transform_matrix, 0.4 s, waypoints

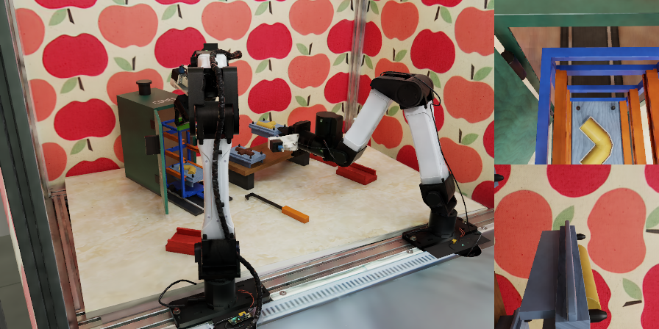R 465 -97 165, 96 27 1, -1 0 100, 14. L 450 215 249, 66 23 -71, 33 -94 0, 46. Camera -699 577 632, 83 -40 -40, -43 -90 0
right matrix: -0.271 -0.015 0.963 0.465 0.963 -0.003 0.271 -0.097 -0.001 1.000 0.015 0.165; gripper: 0.014
left matrix: 0.672 0.330 0.663 0.450 0.234 -0.944 0.233 0.215 0.703 -0.002 -0.711 0.249; gripper: 0.046

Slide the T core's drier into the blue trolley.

right matrix: -0.256 -0.040 0.966 0.416 0.966 -0.034 0.255 -0.078 0.022 0.999 0.047 0.192; gripper: 0.000
left matrix: 0.674 0.327 0.662 0.446 0.237 -0.945 0.226 0.214 0.700 0.005 -0.714 0.249; gripper: 0.030
